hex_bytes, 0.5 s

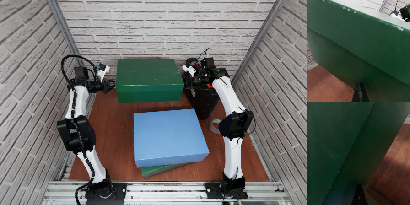R 151 591 611, -85 49 19, 51 71 49, 0. L -206 574 606, 82 30 50, 57 -31 -76, 0. Camera 883, 1 78 63, 100 -1 0

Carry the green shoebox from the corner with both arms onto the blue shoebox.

67263261A88F85F830FFF808AE078C7E980981FFFF
